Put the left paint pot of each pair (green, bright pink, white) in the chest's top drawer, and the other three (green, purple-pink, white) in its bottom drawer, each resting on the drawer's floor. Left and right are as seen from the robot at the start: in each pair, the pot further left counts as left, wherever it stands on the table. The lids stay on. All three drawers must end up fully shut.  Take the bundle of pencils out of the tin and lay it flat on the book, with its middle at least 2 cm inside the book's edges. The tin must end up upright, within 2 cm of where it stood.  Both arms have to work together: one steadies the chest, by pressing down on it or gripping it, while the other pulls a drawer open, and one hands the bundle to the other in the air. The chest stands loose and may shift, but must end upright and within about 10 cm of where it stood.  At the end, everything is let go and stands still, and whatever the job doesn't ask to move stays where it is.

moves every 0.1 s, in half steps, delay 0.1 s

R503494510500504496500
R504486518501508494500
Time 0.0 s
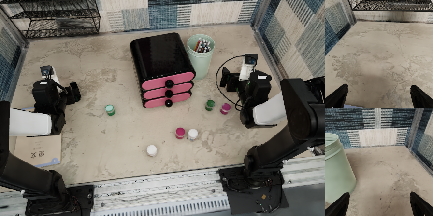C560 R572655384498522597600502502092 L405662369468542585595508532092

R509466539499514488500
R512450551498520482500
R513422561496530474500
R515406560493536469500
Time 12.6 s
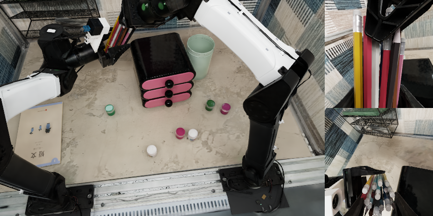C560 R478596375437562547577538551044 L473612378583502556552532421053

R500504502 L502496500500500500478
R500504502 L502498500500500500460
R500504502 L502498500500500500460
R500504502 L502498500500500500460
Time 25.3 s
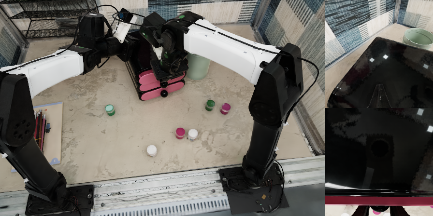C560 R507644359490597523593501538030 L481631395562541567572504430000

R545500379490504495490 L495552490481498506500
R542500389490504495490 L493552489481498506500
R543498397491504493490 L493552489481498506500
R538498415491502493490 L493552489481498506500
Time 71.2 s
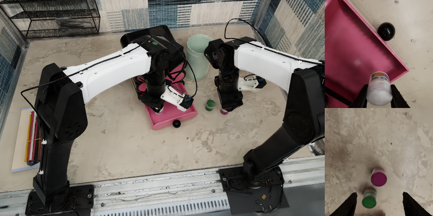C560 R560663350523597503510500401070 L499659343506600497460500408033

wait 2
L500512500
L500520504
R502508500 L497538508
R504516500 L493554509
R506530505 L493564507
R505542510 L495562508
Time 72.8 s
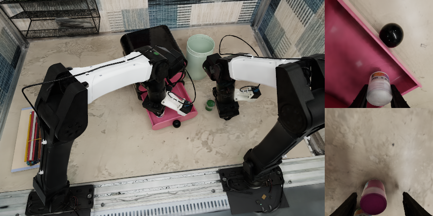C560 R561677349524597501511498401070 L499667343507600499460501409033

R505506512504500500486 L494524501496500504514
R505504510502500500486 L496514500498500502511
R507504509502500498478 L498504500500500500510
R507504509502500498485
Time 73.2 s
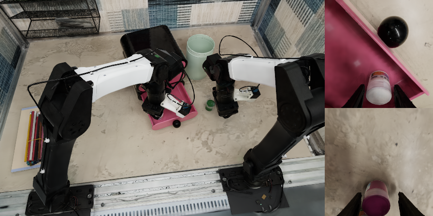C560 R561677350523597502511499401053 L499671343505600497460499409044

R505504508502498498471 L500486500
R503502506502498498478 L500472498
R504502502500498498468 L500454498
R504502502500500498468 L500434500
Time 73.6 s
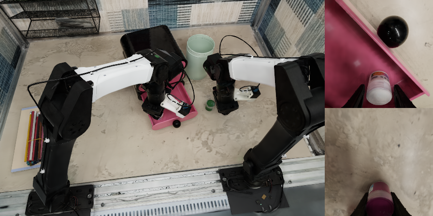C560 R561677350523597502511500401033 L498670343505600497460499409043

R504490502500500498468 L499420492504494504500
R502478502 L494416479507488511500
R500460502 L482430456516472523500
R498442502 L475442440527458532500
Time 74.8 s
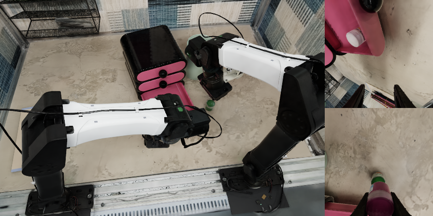C560 R543657355524596517558500419033 L491655321468579552503556417043

R373472483492414505490 L489438507567474468500
R382480478491422507490 L493444507553480472500
R410498478493440507490 L499454510538488477500
R427512482495456510490 L499460510525492484500
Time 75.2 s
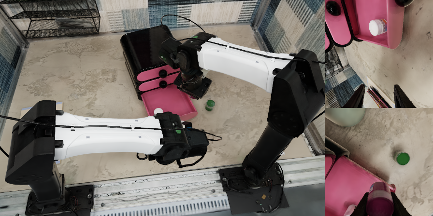C560 R528655353517596522584498446033 L490651320470569566515572432043

R453520490497474510490 L497466510519496488500
R468524493497486508490 L497468508515498489500
R479518492497492506490 L497468506513498491500
R478508494497494508490 L497468506513498491500
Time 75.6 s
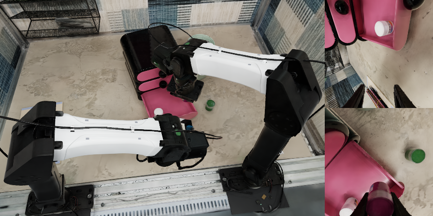C560 R523658352513597522590498457033 L489650321470567568519574436043

R480498494499496508490 L500474504511498493500
R483496492499496508490 L500482502506500497500
R485496493499496506490 L498492500
R485496491497496506490 L498496500
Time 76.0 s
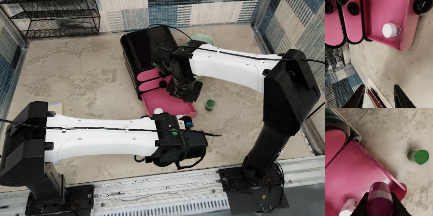C560 R522659352512597522591498458033 L490647322472564571522577440043

R487494493497498506490
R490494495
R494494499
R496494500
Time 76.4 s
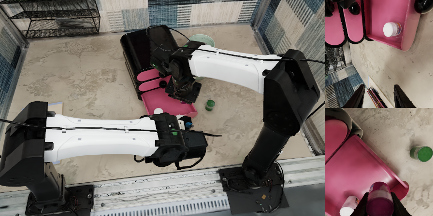C560 R521660351510597521591499459033 L489647322472564572522577440043

R496492502
R498492502
R498492504
R500494502
R500496502
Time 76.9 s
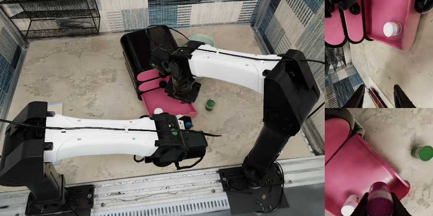C560 R520659351509597521592500460033 L489647322472564572522577440043

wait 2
R502506498
R500514498
R499528494
R497544490
R499556490
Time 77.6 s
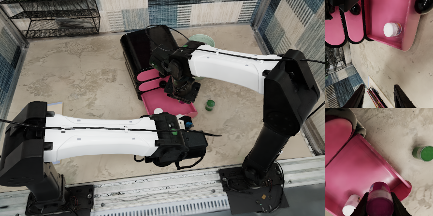C560 R520660351509597521592500460033 L489647322472564572522577440043

R497560494
R496556500
R496554502
R498550502
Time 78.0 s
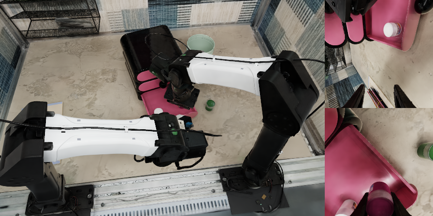C560 R520667350508597522592501460033 L489647322472564572521577440043

R500546500
R502538498
R504530498
R504526498
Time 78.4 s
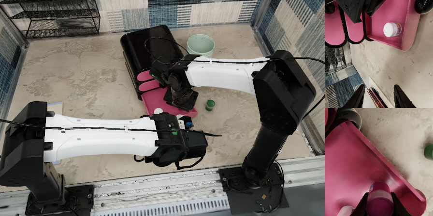C560 R519669350508597522592502460033 L489647322472564572521577440043

R504526496
R506526495
R506526495
R506522495498502496514
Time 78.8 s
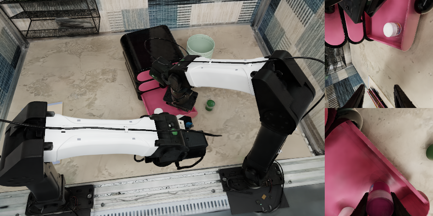C560 R519671350508597522592501460033 L489647322472564572521577440043

R504512498500500498511
R502504500502500500510
hold
R502488500
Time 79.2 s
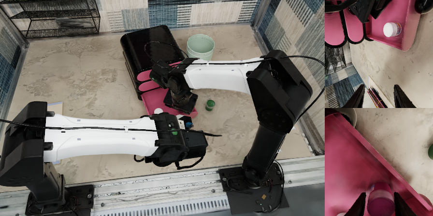C560 R519673350509597522591501460043 L489647322472564571522577440043

R502474500
R502456498
R502440500
R510428503502506498500
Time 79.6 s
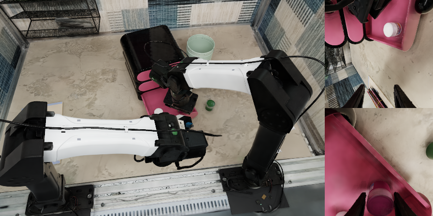C560 R519671350510597521592499460043 L489647322472564571522577440043

R522420506504512498500
R557430509508530495500
R589444512511546491500
R619460512513562487519
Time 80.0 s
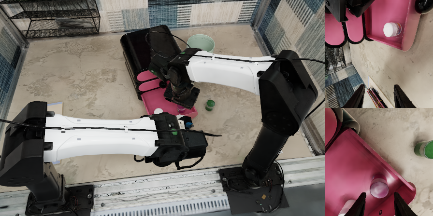C560 R521663350511597522589500454043 L489647322472564571522577440043

R636474510515572485519
R622490503515566485518
R602496501515556487508
R566504502513536491500
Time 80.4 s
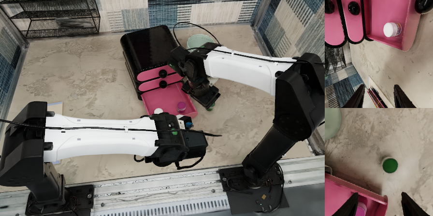C560 R539661352524595521569499427067 L489647322472564571522577440043

R540510505508520495500
R521504508508510499500
R511496511508506501500
R509492509506504501500
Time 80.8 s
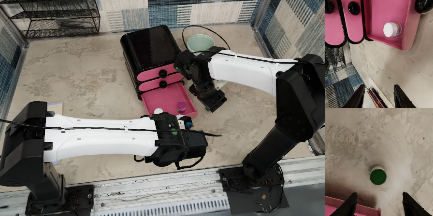C560 R544664352529594520561498421069 L489647322472564571522577440043

R509490507506504499500
R512490505
R512490505
R510490505
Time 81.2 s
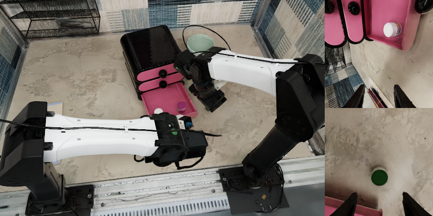C560 R545664352529593521560499420069 L489647322472564571522577440043

R508492503
R504494500
R502496498
hold
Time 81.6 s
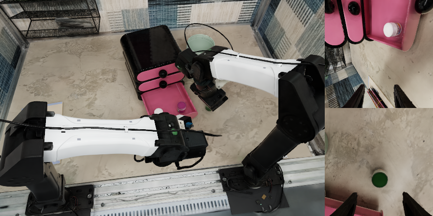C560 R545663353530593523559501419069 L489647322472564571522577440043

hold
hold
R502508498
R504516502
R505532506
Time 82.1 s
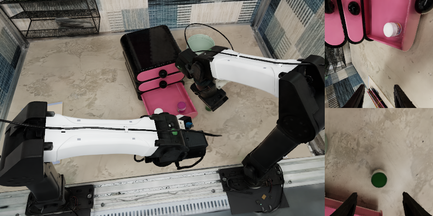C560 R546663353530593522559500419069 L489647322472564571522577440043

R507544513
R505552516
R500558518
R496556518
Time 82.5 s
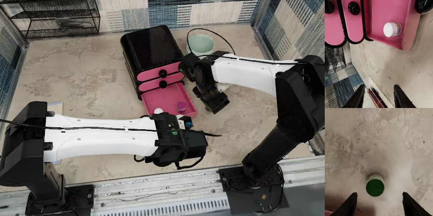C560 R548669353531593521557500418069 L489647322472564571522577440043

R496552518500494502500
R497542516500494502500
R495536514
R493528511
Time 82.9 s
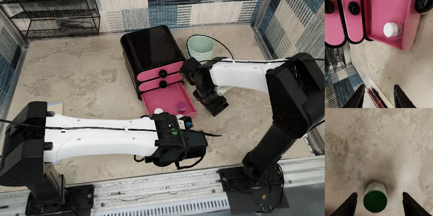C560 R549675354530593522557501418069 L489647322472564571522577440043

R493522507
R494518505498496500486
R496516504498496500487
R496516502496496500478
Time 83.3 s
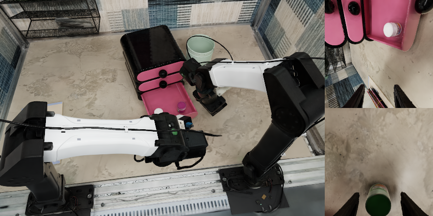C560 R549676355530593523558502418060 L489647322472564571522577440043

R496516502496496500485
R498514502496496500471
R498508500498498500478
R498504500500498500468
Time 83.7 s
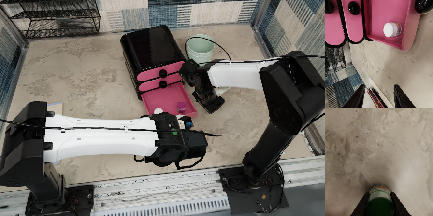C560 R549677355530593522559500419033 L489647322472564571522577440043

R498504500500500502468
R498492498500500502468
R496478498
R494460497
R492440495
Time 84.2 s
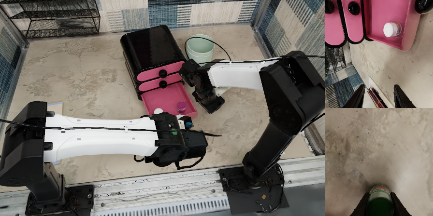C560 R549677355530593522559500419033 L489647322472564571522577440043

R472416500500496500490
R456398502502492500490
R416394497500484500490
R393400487496480498490
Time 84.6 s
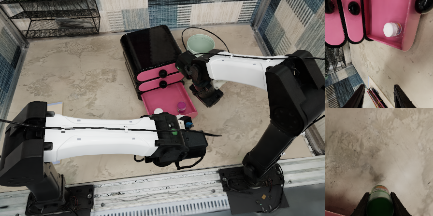C560 R543667357529593524562501422033 L489647322472564571522577440043

R376422469490476495490
R375444457487476493490
R392466450489482493490
R406476456492486495490
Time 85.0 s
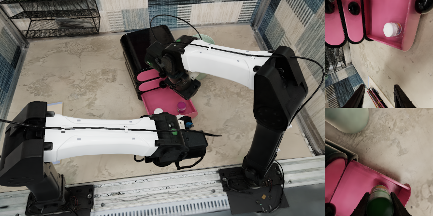C560 R518655355524593528576500435033 L489647322472564571522577440043

R434494472498494498490
R453510488502500500490
R478520496
R486520499
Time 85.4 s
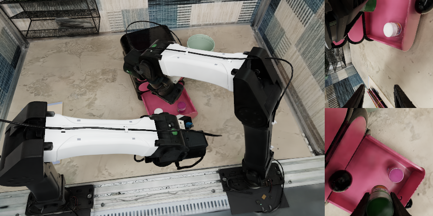C560 R509658352524593528579498438033 L489647322472564571522577440043

R490510499504504504490
R494502495
R494496495
R496494496
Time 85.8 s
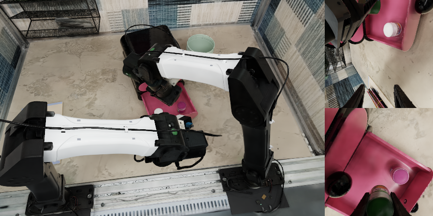C560 R508660353523593528578499438033 L489647322472564571522577440043

R497494494
R499494494
R499494494
R498494496
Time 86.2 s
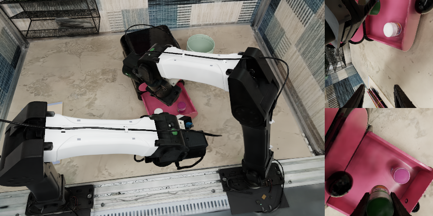C560 R508660353523593528578500437033 L489647322472564571522577440043

R500494496
R502494498
R502496500
R502496500
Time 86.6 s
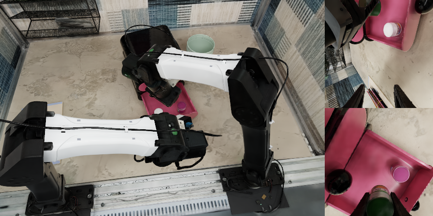C560 R508660352523593528578500437033 L489647322472564571522577440043

R500496502
R500496502
R500496502
R498496502
R498496502
R498496502
R498496502
R500496502
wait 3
R500508502
R498518502
R496536502
R496554504
R498562502
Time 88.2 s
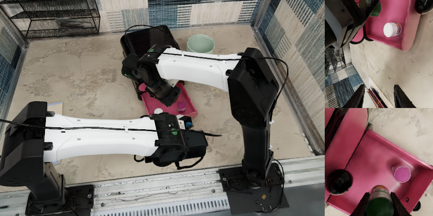C560 R508661352523593529578501437033 L489647322472564571522577440043

R496564504
R496560504
R498556502
R500544502
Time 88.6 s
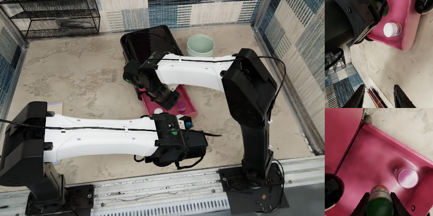C560 R507667352522593529578501437033 L489647322472564571522577440043

R500536502
R500530500
R504530498
R504530498499500494490
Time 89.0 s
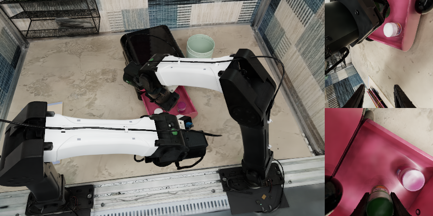C560 R507668353521593530578503437033 L489647322472564571522577440043

R506530497497498494490
R506524499499498494514
R504514498498500498511
R500504502500500500510 L510510501
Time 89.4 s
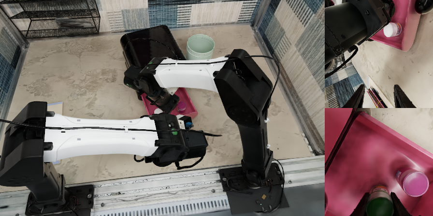C560 R507671352523593529578500437039 L489647322472564571522577440043

L518520502
R500488500 L538544503
R502474500 L554568505
R502454500 L568600508500500504475
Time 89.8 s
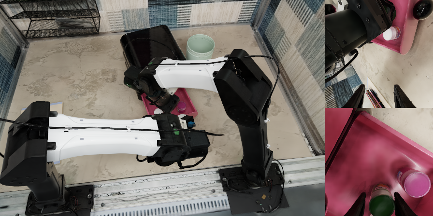C560 R507671352523593529578500437044 L493650322473564572522577440043

R500436500 L576614509500500502475
R509420487492498499500 L567610514502500500469
R521410470484498499500 L557600517502500498481
R539396467480502500506 L529570537502500496495
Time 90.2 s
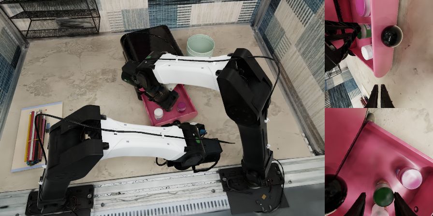C560 R507664353525593527578498437044 L503666324471564571521577439000

R553384468479508506506 L509546555
R571372496491518511516 L490526571
R586364522501526514513 L473522582
R591368538513530515514 L467516579499502508500
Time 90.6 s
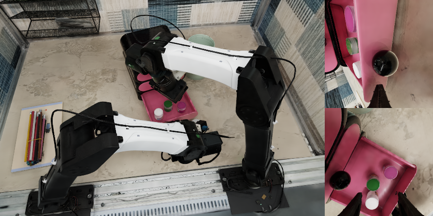C560 R513650353523594523575498434058 L504671331473565571524576440000

R587376542519530516508 L471504580501504506500
R578396531519526512505 L473496580502506502500
R568410528519524510500 L471494582504506502500
R553430519518518506500 L473496582504506502500
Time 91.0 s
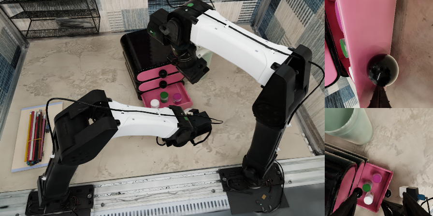C560 R526633362520594529562510423069 L498673345471565570523576439000

R541442512514514505500 L475496582502506502500
R528458502512510505500 L475498580
R518466500507508507500 L477498578
R512470497507506507500 L480498567
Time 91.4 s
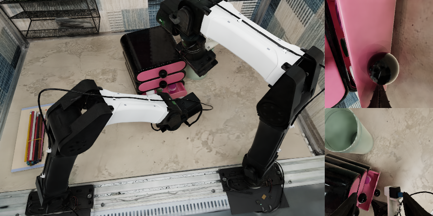C560 R530629364522592531559513421069 L494672357470565570522576439000

R510474495505506506500 L485498555
R510474497505506506500 L490500543
R510474497505504506500 L493500538
R508476497506504505500 L498500528
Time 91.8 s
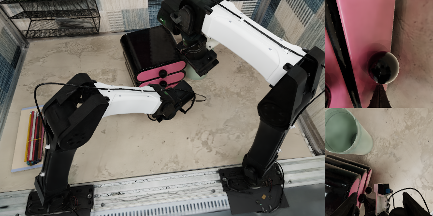C560 R531628364522592532558514420069 L491672364471565570521576438000

R504482496504502504500 L500502520
R500492498 L501500514
L501500514
R498504502 L501500516
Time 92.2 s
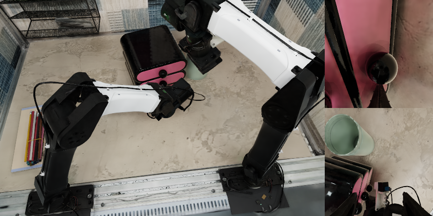C560 R531625363520592534557517420069 L491672365471565570519576437000

R498504502 L501500516504498496500
R498504502 L504500502504498496500
R498504502 L507500491504498496500
R498504502 L510496473
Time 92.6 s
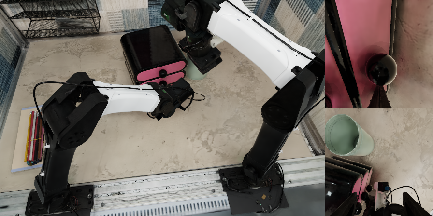C560 R531625363520592534557517420069 L491672365472566570519575437000

R498504502 L512494457
R498504502 L499476438504498500514
R498504502 L485456418502498502513
R498504500 L461430414502498502540
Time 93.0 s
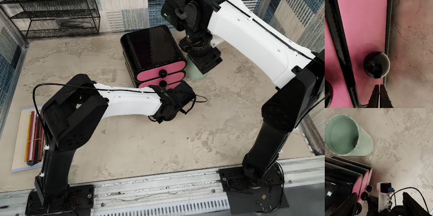C560 R532625363520592534557517420069 L493671360474565571521576438013

R498504500 L441416417502496504540
R498504500 L432426426499496506540
R498504500 L433444434497496510523
R498504500 L445470445495498512511
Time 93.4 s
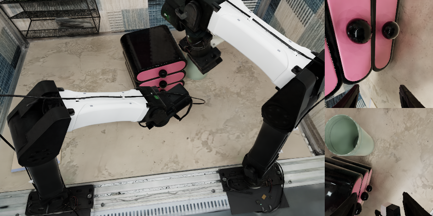C560 R532625363520592534557517420069 L486656351475564573525577441068

R498504500 L454486454495500514500
R498504500 L467498465495500512500
R498504500 L476502472497500510500
L484504479497500510500
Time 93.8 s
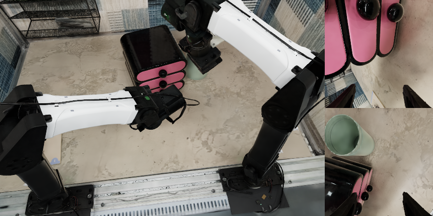C560 R531625363520592534557517420069 L482654348474565572524576440070

L486504479497500510500
L488504481497500508500
L488504481497500508500
L489502485499500506500
